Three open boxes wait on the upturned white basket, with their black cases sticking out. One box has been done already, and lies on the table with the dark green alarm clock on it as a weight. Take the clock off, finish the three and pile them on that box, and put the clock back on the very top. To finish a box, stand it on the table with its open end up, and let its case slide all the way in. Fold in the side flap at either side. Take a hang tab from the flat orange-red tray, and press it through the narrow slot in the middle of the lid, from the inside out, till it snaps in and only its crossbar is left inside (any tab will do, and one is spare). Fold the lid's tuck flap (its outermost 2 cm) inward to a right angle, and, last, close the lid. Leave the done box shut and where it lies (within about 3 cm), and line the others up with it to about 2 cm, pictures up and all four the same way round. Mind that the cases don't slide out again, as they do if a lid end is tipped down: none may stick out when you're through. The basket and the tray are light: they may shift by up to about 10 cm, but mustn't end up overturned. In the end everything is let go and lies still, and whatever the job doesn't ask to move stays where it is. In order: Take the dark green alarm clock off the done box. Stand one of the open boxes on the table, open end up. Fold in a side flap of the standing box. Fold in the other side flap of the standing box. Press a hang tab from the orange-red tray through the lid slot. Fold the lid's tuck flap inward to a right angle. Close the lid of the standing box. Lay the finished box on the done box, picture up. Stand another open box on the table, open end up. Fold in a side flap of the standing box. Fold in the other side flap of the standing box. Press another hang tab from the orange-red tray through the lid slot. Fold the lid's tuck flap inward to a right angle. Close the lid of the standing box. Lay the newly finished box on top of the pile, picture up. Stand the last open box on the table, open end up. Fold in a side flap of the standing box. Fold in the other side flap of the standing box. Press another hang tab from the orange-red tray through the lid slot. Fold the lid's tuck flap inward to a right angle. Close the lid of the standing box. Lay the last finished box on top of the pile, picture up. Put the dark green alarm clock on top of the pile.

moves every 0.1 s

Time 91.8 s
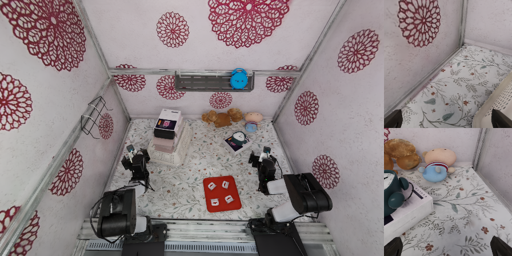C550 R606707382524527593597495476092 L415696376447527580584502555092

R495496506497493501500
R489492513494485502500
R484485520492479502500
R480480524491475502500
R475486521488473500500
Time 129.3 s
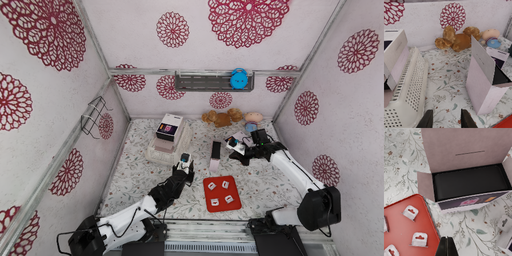C550 R552686363433571522532501595000 L498676353532527591594500467030

R496489497500497504500
R496488499501498505500
R496488500501498505500
R497489500501498504500
R498491500501499503500
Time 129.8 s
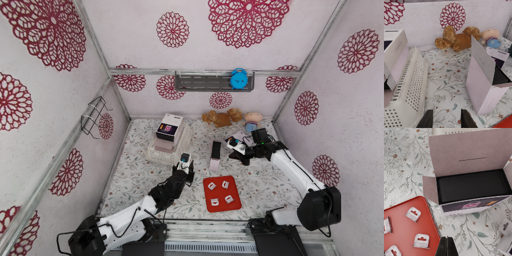C550 R551684363430568521530502595000 L498676353532527591594500467030

R499496500
hold
hold
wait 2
R493505487499496498500
R485510475499492496500
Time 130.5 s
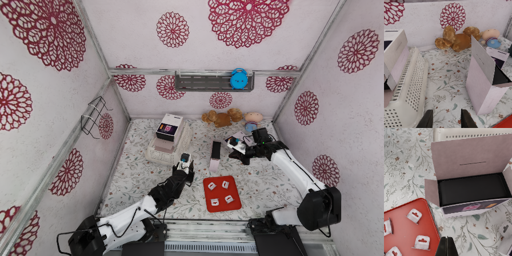C550 R550683362429567520529502596000 L498676353532527591594500467030

R480514467499489495500
R475516470499490495500
R474517481500493494500
R475516495500498495500
R475516505501501496500
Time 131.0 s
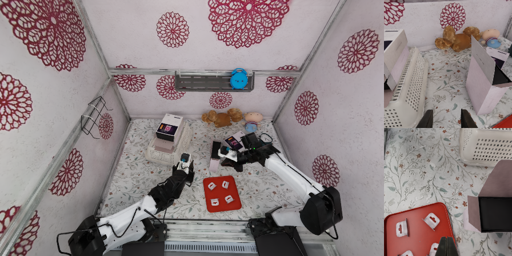C550 R539686352429570508514503599000 L498676353532527591594500467030

R476517512500504497500
R475515514501504497500
R483507517501504498500
R491499520502504498500
R497490523503504499500
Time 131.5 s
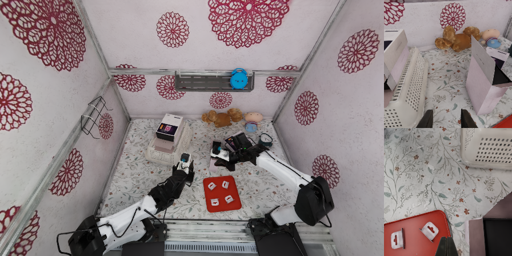C550 R532690355430571507514504599000 L498676353532527591594500467030

R499488521503503499500
R503493520502503498500
R506499519500502498500
R507503520500501497500
R506505521
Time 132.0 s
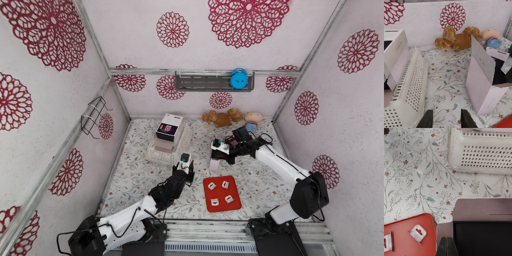C550 R533686364430571511517502598000 L498676353532527591594500467030

R503507517
R501510512
R500511508
R499511508
R499509508
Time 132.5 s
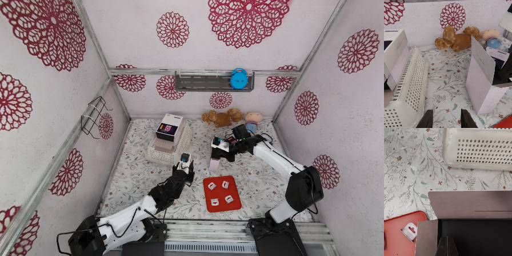C550 R534689367431572510517503598000 L498676353532527591594500467030

R498507508
R500492515
R502478522
R506474533
R509479536
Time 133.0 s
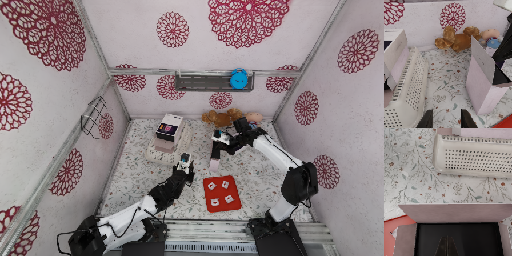C550 R535682377430570513518499598000 L498676353532527591594500467030

R509495523497499499500
R508503521495499498500
R508503523495498498500
R506499533497498499500
R507501537
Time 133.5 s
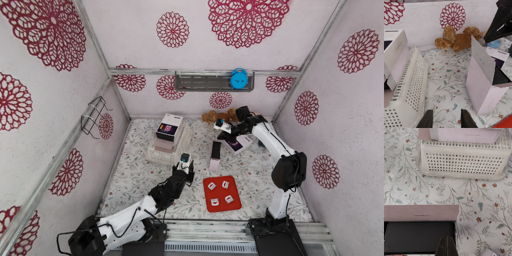C550 R538678391430571513518500598000 L498676353532527591594500467030

R505512529497499499500
R502521523496498499500
R499523505496498499500
R496519495497498499500
R496514488
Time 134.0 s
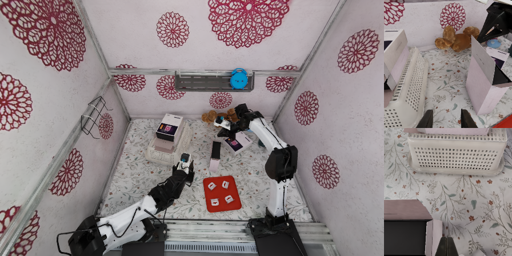C550 R539685398431572510518504598000 L498676353532527591594500467030

R495509488
R496502489
R495497490504500501500
R493496489504500501500
R493499489504500501500
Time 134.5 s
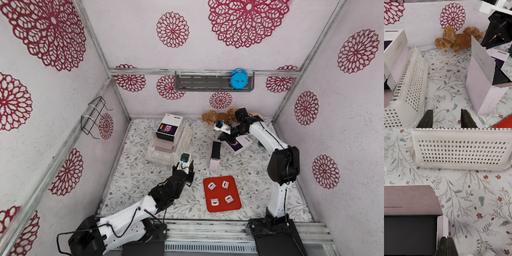C550 R540689394431572509517504598000 L498676353532527591594500467030

R493499493
R494499494
R494499494
R495500492
R495501491
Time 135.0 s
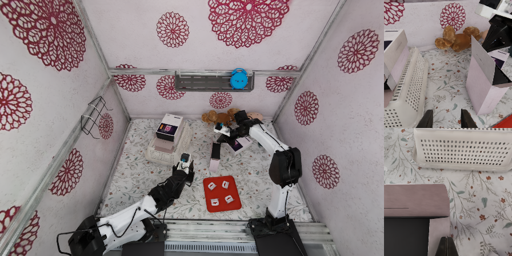C550 R539690392431571510517503598000 L498676353532527591594500467030

R495502492
R495502493
R495500495
R496499496
R497499497
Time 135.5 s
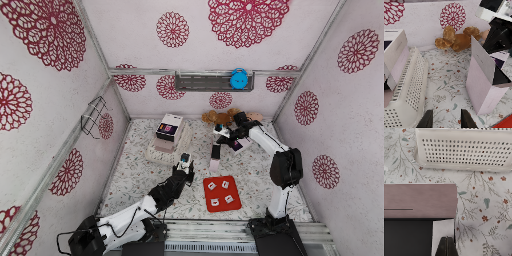C550 R538691391430571510517503599000 L498676353532527591594500467030

R497499497
R497499496
R497499496
R498499497
hold
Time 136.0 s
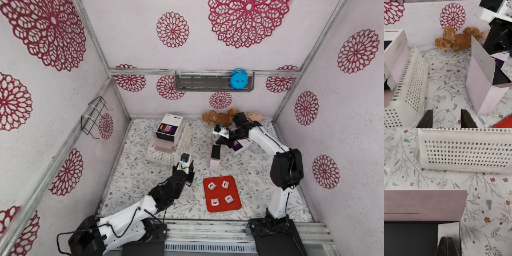C550 R537691390430571510517503599000 L498676353532527591594500467030

R501499501
R502500501
hold
hold
hold
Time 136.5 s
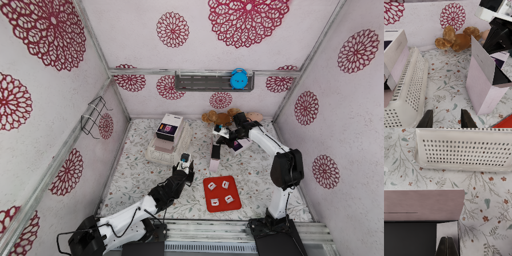C550 R537691390431571511518502598000 L498676353532527591594500467030

hold
R500485493
R499469486
R498465473
R497466464
R497474458
R498485455496500499500
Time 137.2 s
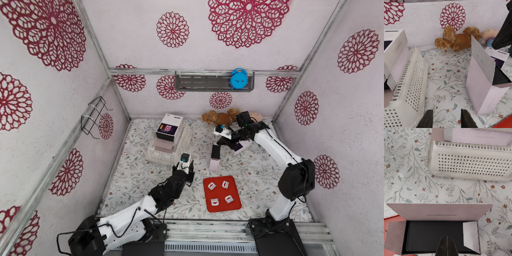C550 R536678378430570513517498599000 L498676353532527591594500467030

R498496458495500498500
R497502460495501498500
R496507461496501498500
R494507463497501499500
R493507469
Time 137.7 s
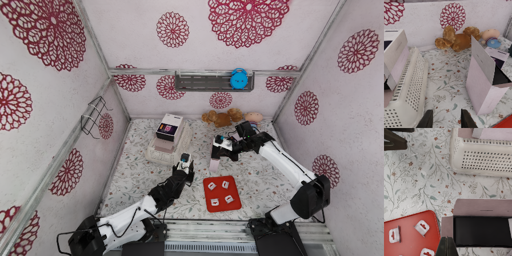C550 R534678360431572509515502599000 L498676353532527591594500467030

R492508473
R494507486
R495511497
R496516505
R497515506
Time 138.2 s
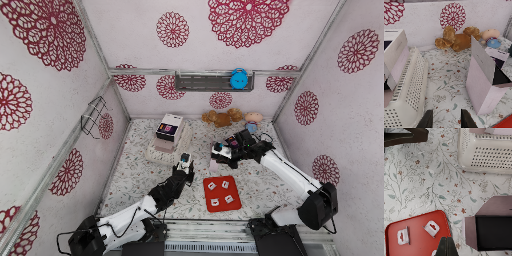C550 R533682354431572509516503599000 L498676353532527591594500467030

R496515505
R495511506
R495513506
R496510505
R496509506
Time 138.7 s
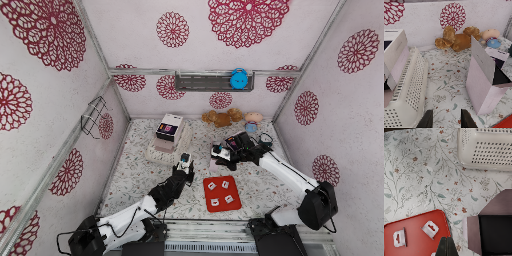C550 R533686354431572510517502599000 L498676353532527591594500467030

R496510505
R496512504
R496513504
R496513505
R496511505
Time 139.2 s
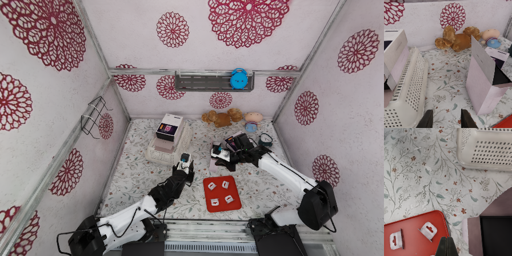C550 R532688354431571511517501599000 L498676353532527591594500467030

R497509504
R497507504
R497507504
R497508503
R497508503
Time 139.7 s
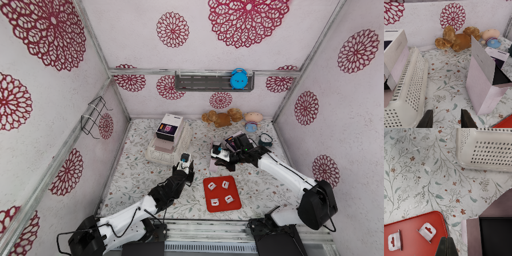C550 R532689355431571511517501599000 L498676353532527591594500467030

R498507503
R499504502
hold
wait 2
R500499503
R501499505
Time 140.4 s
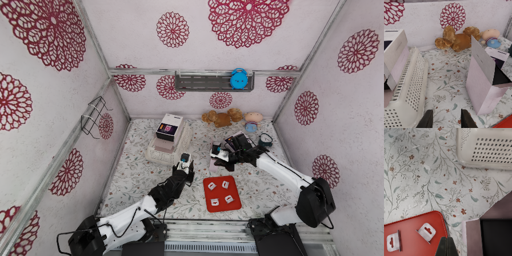C550 R532691355431572510517502599000 L498676353532527591594500467030

R501499508
R501497509
R500493510
R501489511
R502487511
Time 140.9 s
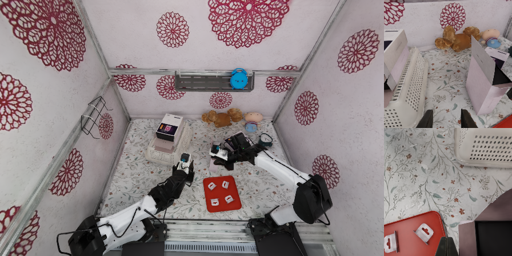C550 R531692358432572510517503598000 L498676353532527591594500467030

R502488509
R503490508
R503491508
R504491507
R503491507
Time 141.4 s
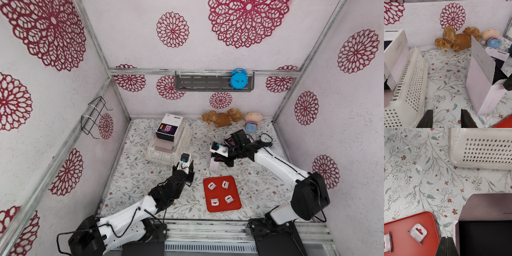C550 R532690361432573512518501598000 L498676353532527591594500467030

R503491507
R503492508
R503493508
R503493508499498502500
R501496508500498502500
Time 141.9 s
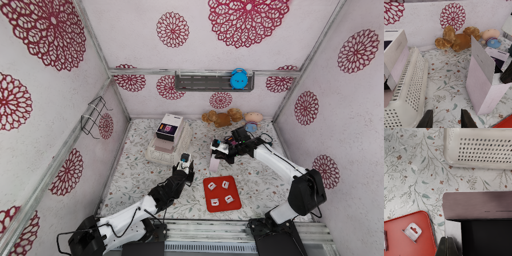C550 R533690365433573512519502598000 L498676353532527591594500467030

R500497507500498502500
R500498505500497502500
R500497506501497502500
R499496507501498503500
R499496507501498503500
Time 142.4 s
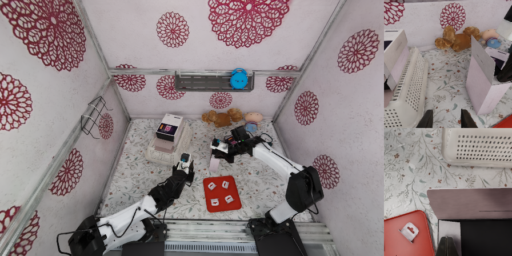C550 R533691367433573511518503598000 L498676353532527591594500467030

R499497507501498503500
R500499506501498502500
R501499505
R501499504
R502499503
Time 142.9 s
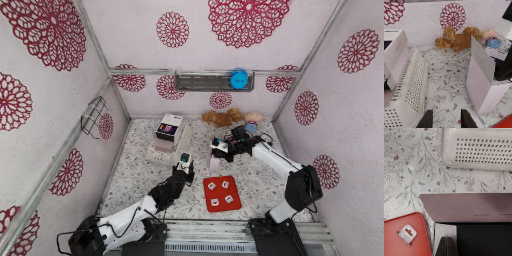C550 R533691368431572511517502598000 L498676353532527591594500467030

R502499503
R502499503
R502499503
R502499502
hold
R501499498
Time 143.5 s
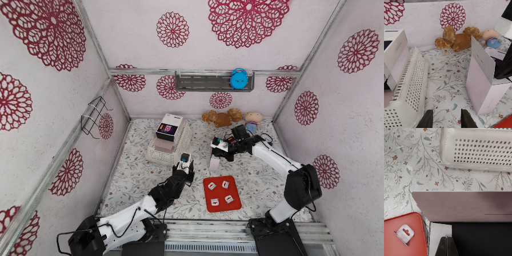C550 R533691369431572511517501599000 L498676353532527591594500467030

R500499498
R500499498
R500499498
hold
hold
R502484499
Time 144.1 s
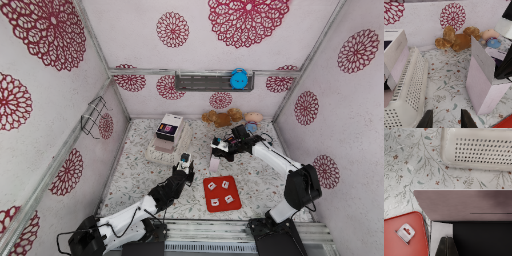C550 R533691369431572510517502599000 L498676353532527591594500467030

R505470498
R519468499500500501510
R532474497500500501510
R539484492499499500508
R539493484500500500515
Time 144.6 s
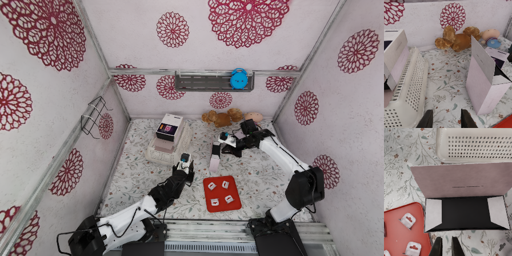C550 R544684371432573511520504598012 L498676353532527591594500467030

R535498479502500501515
R530503476502500502509
R521515471501503501509
R511524469501505501509
R503519477502504501505
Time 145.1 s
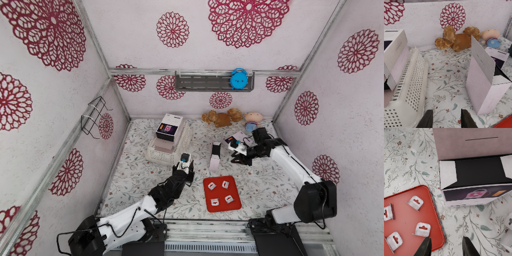C550 R555689360433573513525506597032 L498676353532527591594500467030

R501517482504507501509
R499519485505509501508
R499520485504508500505
R500522485503509500509
R499524489505510500509
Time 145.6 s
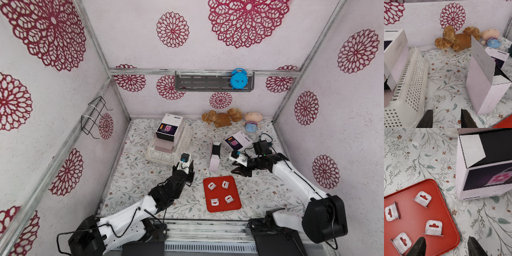C550 R555698351433572518531505595046 L498676353532527591594500467030

R500526488504510500505
R499529489504509499510
R497529494505508500510
R497532494505507500506
R498523498505506500500
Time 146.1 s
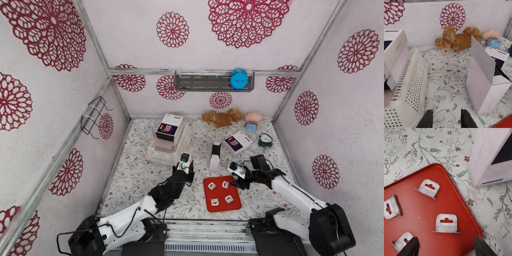C550 R555712343435573521537507593057 L498676353532527591594500467030

R497516502506505500509
R496512505507504501509
R496514502506503501505
R497514501505503501500
R497512503505502500500
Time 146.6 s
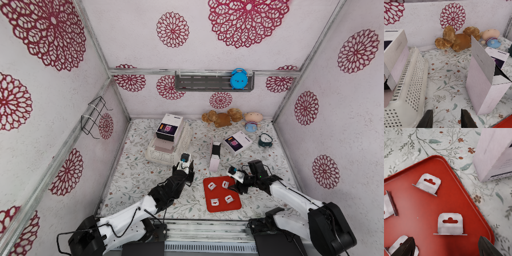C550 R554718341435573523539505592066 L498676353532527591594500467030

R497510503505502500500
R498510503504502500500
R499509502504503500500
R499509501504503500500
R499509501503502500500
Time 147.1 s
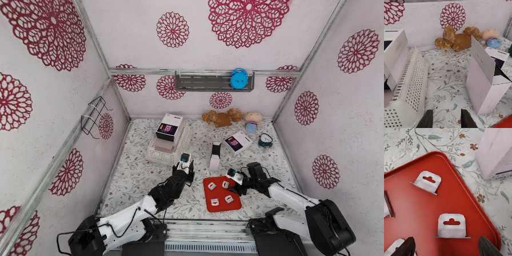C550 R553721340435572524539504592066 L498676353532527591594500467030

R499507502503502500500
R499504503503502500500
R500502503503502500500
R500502502503502500500
R500502501503502499500
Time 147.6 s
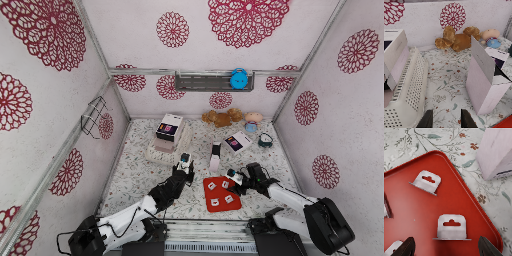C550 R553722341435572525539504592066 L498676353532527591594500467030

R500502501503502499500
hold
R501499503
R500498503
hold
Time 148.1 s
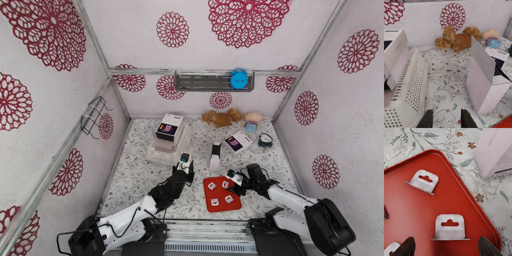C550 R553723341436572528541501591066 L498676353532527591594500467030

hold
hold
hold
R500505500
R500510502
R500513503499499500495
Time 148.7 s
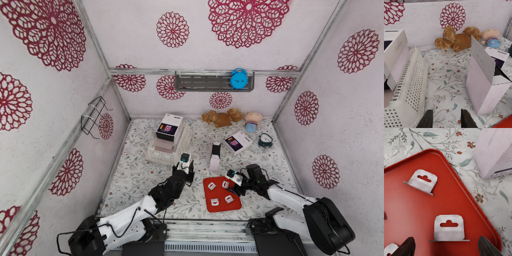C550 R553724341436572528541501591065 L498676353532527591594500467030

R500513504499499500495
R500509505
R499507504
R499507503
R500507502
